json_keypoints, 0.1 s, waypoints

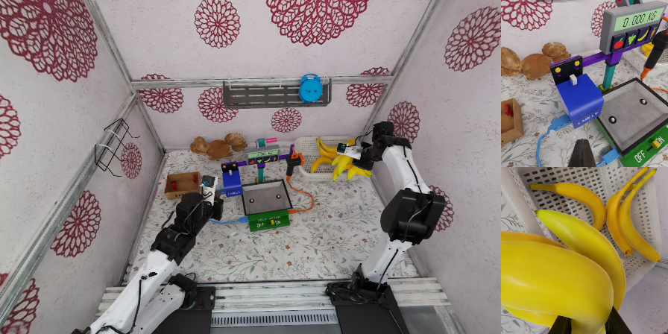R 464 -392 207, 52 2 -86, 79 -38 47, 28. L 281 181 259, 86 -33 -38, -36 -93 0, 0. Camera -121 67 881, 64 -1 -77, -3 -100 -2
{"right": {"points": [402.5, -394.7, 309.9, 445.4, -383.0, 195.9, 483.3, -401.4, 218.3]}, "left": {"points": [177.4, 221.1, 304.3, 277.5, 172.0, 258.6, 284.7, 190.7, 258.6]}}

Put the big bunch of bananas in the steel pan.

{"right": {"points": [345.4, -343.5, 318.9, 408.0, -339.1, 216.2, 422.9, -347.1, 226.9]}, "left": {"points": [176.8, 218.0, 302.8, 274.9, 161.9, 261.0, 283.3, 180.1, 261.2]}}
